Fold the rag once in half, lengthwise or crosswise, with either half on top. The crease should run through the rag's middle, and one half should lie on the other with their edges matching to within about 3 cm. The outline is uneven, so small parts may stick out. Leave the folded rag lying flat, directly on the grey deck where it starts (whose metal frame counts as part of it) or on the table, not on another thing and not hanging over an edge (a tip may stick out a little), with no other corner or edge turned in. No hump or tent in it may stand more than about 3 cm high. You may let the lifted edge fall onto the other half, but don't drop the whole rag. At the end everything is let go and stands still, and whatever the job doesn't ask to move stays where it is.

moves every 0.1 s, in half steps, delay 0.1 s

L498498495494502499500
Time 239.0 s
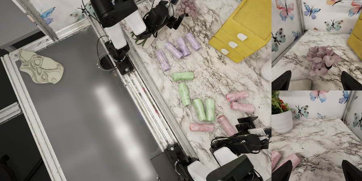C577 R637697257589526537538500408086 L551692398569525568571499429086

L496496486488502498500
L492490473477504497500
L487488461468506496500
L479492446456508497500
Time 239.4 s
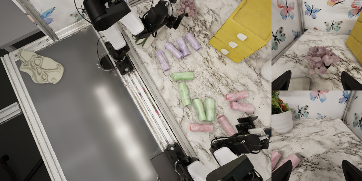C577 R637697257589526537538500408086 L550689397569526567571494429086

L473500437448508499500
L462508427442508503500
L453514422437508507500
L438520417433506509500
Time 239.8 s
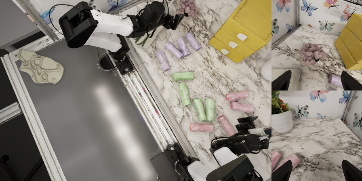C577 R637697257589526537538500408086 L546683388575533558566474430086

L430522412431506510500
L413526409428502511500
L401528410426498515500
L387524427426484515500
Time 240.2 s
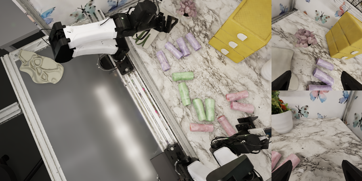C577 R637697257589526537538500408086 L536680376578543544562452438086

L377520442426472515500
L376512474434454512500
L378504498441440512500
L391506516449430511500
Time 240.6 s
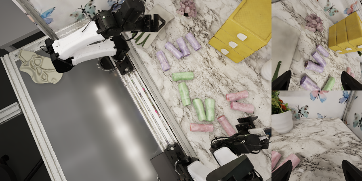C577 R637697257589526537538500408086 L521678369572556540569436465086

L403508520456430510500
L414516520459430509500
L418520521460430510500
L421520521464432508495
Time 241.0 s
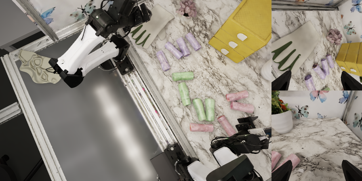C577 R637697257589526537538500408086 L506677374552568552576436508086

L421516523468430505495
L424516518469434503493
L426514515469436503500
L421514512470434502494
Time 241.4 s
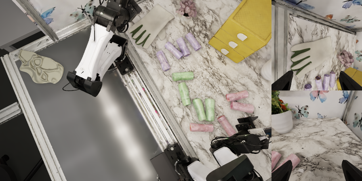C577 R637697257589526537538500408086 L493680379526578556566443549079

L420514509470436500500
L414516503470434500493
L411516500470436500494
L406514492473438499492
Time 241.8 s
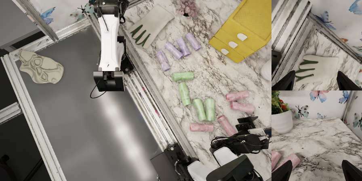C577 R637697257589526537538500408086 L479683382504587549539454580071

L402512488473438499495
L396512478473440499493
L394512472473440499495
L388512460475440500493
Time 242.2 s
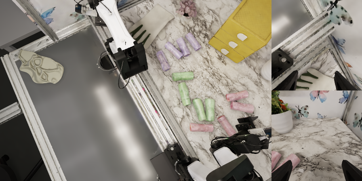C577 R637697257589526537538500408086 L463687381490594533503467594061

L381512451477440501495
L377510438477440501494
L375512428477440501500
L377512413474442502500
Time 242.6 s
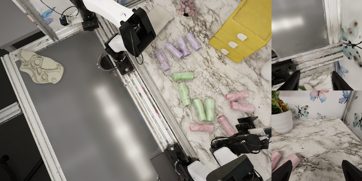C577 R637697257589526537538500408086 L444691373485598516466480592053

L380514403474442502500
L383514389474442502500
L386516379475442500500
L393520367475444500500
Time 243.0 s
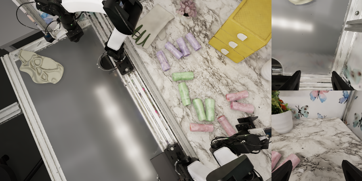C577 R637697257589526537538500408086 L425695359485599499435491576053

L399522359475446500500
L414522365477452501500
L426520371477456501500
L444516393481466501500
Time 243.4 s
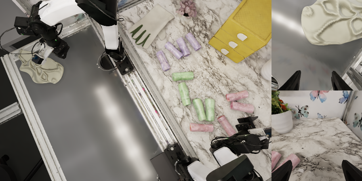C577 R637697257589526537538500408086 L409700338489598486415498553053

L457512406484470500500
L474506431487478500500
L484504450489484499500
L496500470490490497500
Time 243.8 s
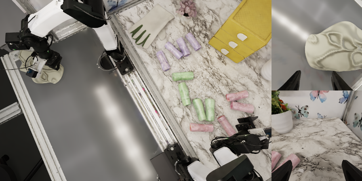C577 R637697257589526537538500408086 L401703326490597479408499540053

L502498480493494496500
L504496484494496494500
L506496485494496494500
L508496486494496494500
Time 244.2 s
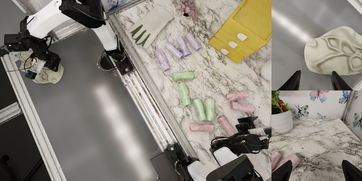C577 R637697257589526537538500408086 L400704325489597478408499539053

L510498485495496493500
L511498488497496494500
L509500491498498495500
L508502498
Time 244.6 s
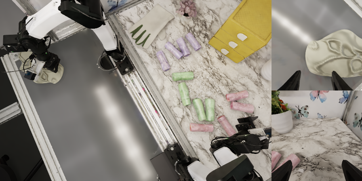C577 R637697257589526537538500408086 L400703323490597476407500537053

L504502500
hold
hold
hold
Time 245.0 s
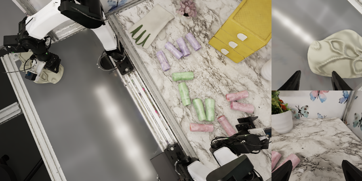C577 R637697257589526537538500408086 L401703323492597475407502537053

hold
L504508500
L511518497
L519536494
L527550492
L523556495499500502500
L512554495
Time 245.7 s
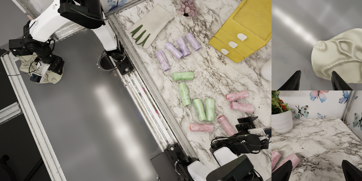C577 R637697257589526537538500408086 L405709322494597476407504536053

L501546498499502506500
L495542497
L495536497
L498534499
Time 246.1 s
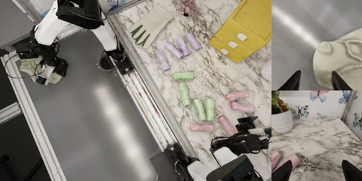C577 R637697257589526537538500408086 L406715322493597475407503536053

L503526499
L503520499
L504516500
L504514500
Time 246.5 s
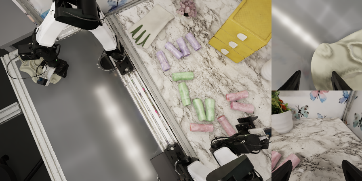C577 R637697257589526537538500408086 L405718321492597475407501536053

L509514500501502498460
L511512501501502498460
L511512501501502498466
L510510503501502498487
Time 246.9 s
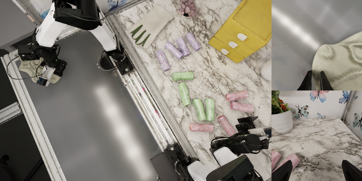C577 R637697257589526537538500408086 L404718321491596475406501535011

L510510503501502498491
L510508503501502498491
L506506501501502498491
L506492501
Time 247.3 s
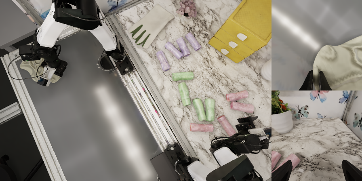C577 R637697257589526537538500408086 L405719321491596475407501536009

L505476503
L500456504
L496434507
L483416507
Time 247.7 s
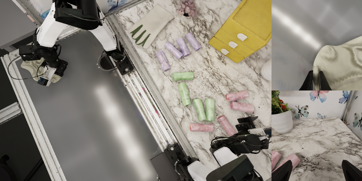C577 R637697257589526537538500408086 L406718321493597475407503536009

L475406509
L477416508
L484428509
L493448512
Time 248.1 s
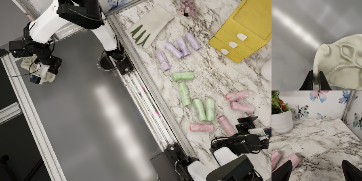C577 R637697257589526537538500408086 L403708321493597475407503536009

L496462512
L495470509
L492470507499498506491
L487470507500498509491
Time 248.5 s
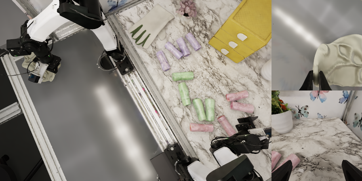C577 R637697257589526537538500408086 L404706321496597476407505536009

L487474507500500509491
L492482502
L497494501
hold
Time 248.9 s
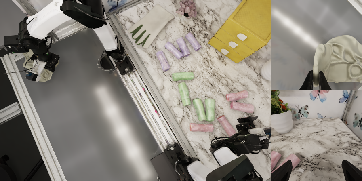C577 R637697257589526537538500408086 L402702322492597475407502536009

hold
hold
L496484503
L494464503497500501491
L488436505
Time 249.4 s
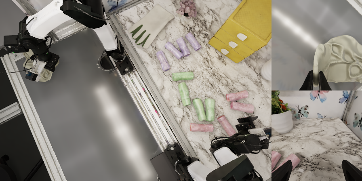C577 R637697257589526537538500408086 L402702322492597475407502536009

L487418507495500502491
L491408504491498500491
L498408504489498499491
L486432508489498494491
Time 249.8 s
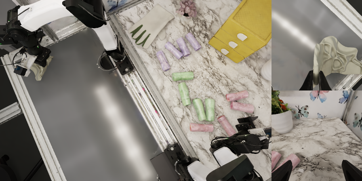C577 R637697257589526537538500408086 L397688324487596474407498537009

L473456513489498492491
L455500516488498484492
L444538520489496478492
L463546510493496480492
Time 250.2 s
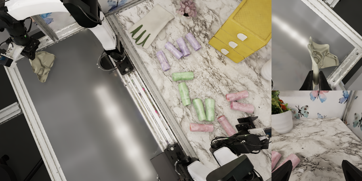C577 R637697257589526537538500408086 L390679327487595471407499537009

L469556506489496478492
L469558503486496476492
L472548501487498482492
L471564503487498477492
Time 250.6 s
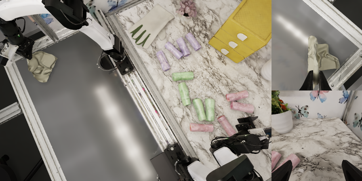C577 R637697257589526537538500408086 L383686330495595468407508537009

L479568500486498476492
L479556498487498482492
L478558502488500480492
L483548502490500481492
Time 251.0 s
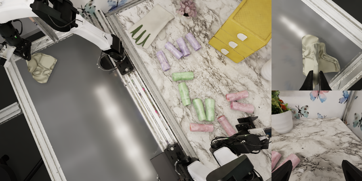C577 R637697257589526537538500408086 L378694332503594465408516536009

L476542503489498483492
L486542501489500483492
L496536498491500484492
L502530496491500484492
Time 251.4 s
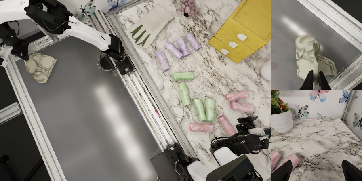C577 R637697257589526537538500408086 L372698334507593463409521536009

L500526496492500486492
L496528498492500486492
L498530499492500485492
L496530498492500485492
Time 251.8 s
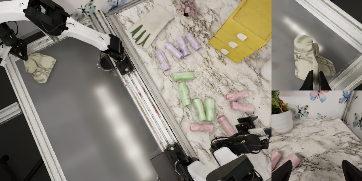C577 R637697257589526537538500408086 L370699335508592462409522535009

L498530499492500485492
L505526496492500486492
L512526495493500487492
L515524494493500487492
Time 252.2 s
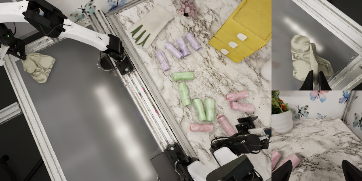C577 R637697257589526537538500408086 L368700336509592462409524535009

L513524493493500487492
L513524493495500488492
L513524493495500488492
L510522494494502490492
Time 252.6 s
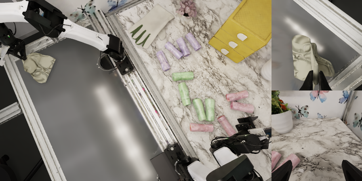C577 R637697257589526537538500408086 L368700335511592461410525535009

L509516496495502493492
L508512498498500495492
L508510498
L505510498
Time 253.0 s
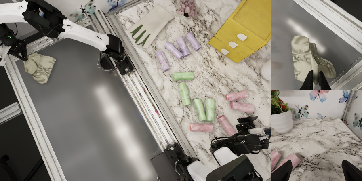C577 R637697257589526537538500408086 L369702335512590459410528535009

L505508498
L504508500
L504506500
L504506502
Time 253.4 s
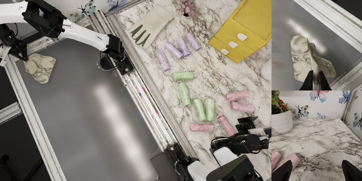C577 R637697257589526537538500408086 L369702335513590458411529535009

L503504504
L503502504
hold
L498494504
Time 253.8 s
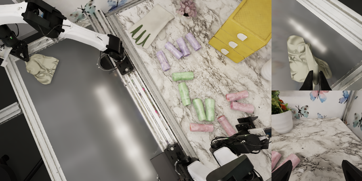C577 R637697257589526537538500408086 L370704335515590459411531535009

L495490502
L495490502
L496490500
L496490500
L496490500
L496490500500500504534
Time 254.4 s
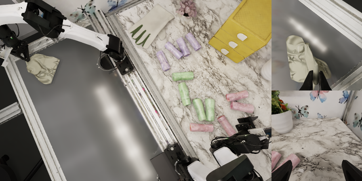C577 R637697257589526537538500408086 L370704335515590459411531535009

L495492502500500504534
L496492500500500504525
L494490499
L494492499
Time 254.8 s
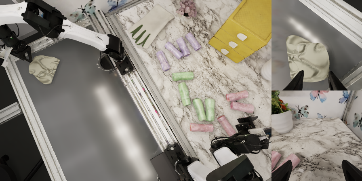C577 R637697257589526537538500408086 L370704335515590460411531535042

L496492500
L496468500504500514500
L494444499507500524500
L495422502511500533500
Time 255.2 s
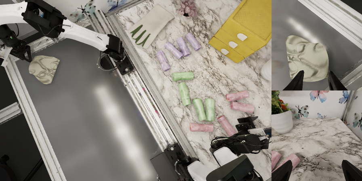C577 R637697257589526537538500408086 L370703336513591460411529535042

L491412500513502539500
L488442496512502529500
L488480496508502515500
L490510497
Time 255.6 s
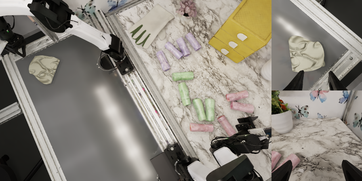C577 R637697257589526537538500408086 L370688336497594465407510535042

L495524497
L497522496
L497520496
L500518496
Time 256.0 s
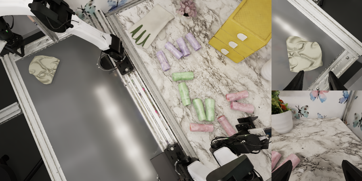C577 R637697257589526537538500408086 L369689336495594466407508536042

L499516497
L499512497
L498508499
L500508500
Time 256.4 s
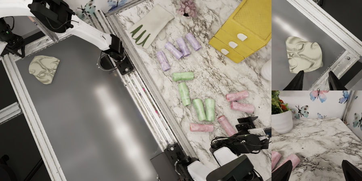C577 R637697257589526537538500408086 L369690336495594467407508536042

L500508500
L500504500
hold
hold
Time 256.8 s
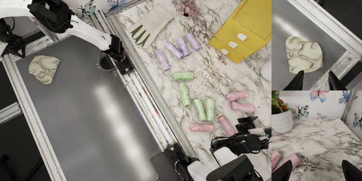C577 R637697257589526537538500408086 L369691336496594467407509536042

hold
hold
hold
hold
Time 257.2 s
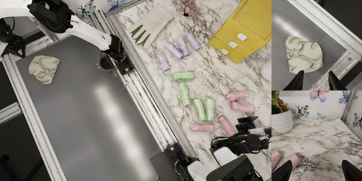C577 R637697257589526537538500408086 L369691336496594467407509536042

hold
hold
hold
hold
